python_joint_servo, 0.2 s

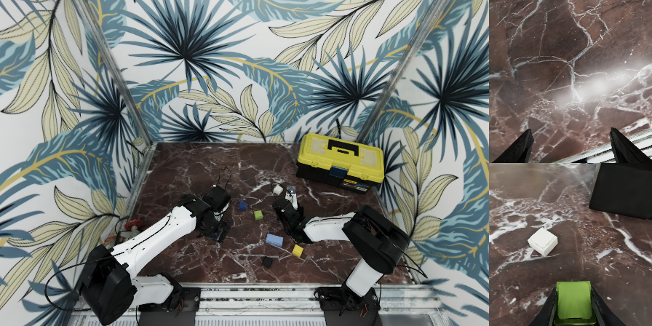R joints 42 98 37 16 42 29, 345 -140 43, 82 -14 -55, -12 -99 8, 31. L joints -38 74 56 -62 -3 -12, 197 164 110, 15 -6 -99, -43 -90 -1, 78. Camera -111 60 885, 63 -1 -78, -1 -100 1
right.servo_j([0.735, 1.719, 0.641, 0.273, 0.736, 0.506])
right.gripper.move(0.031)
left.servo_j([-0.657, 1.300, 0.972, -1.074, -0.052, -0.214])
left.gripper.move(0.078)

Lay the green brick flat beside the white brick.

right.servo_j([0.738, 1.830, 0.548, 0.728, 0.790, 0.384])
right.gripper.move(0.014)
